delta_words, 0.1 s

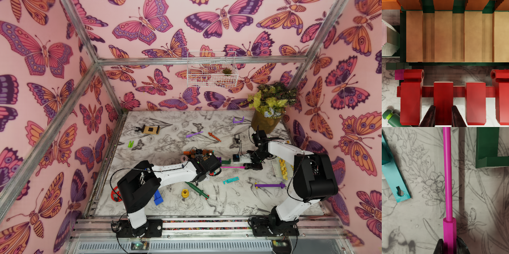R 292 847 404, -26 97 1, 2 0 100, 11. L 28 832 364, 1 90 43, 100 0 -2, 20. Camera 885, -1 78 63, 100 2 0

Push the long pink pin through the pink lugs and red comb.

R right 0 tipaway 0 close 11 L right 1 down 1 away 2 tipaway 0 close 20
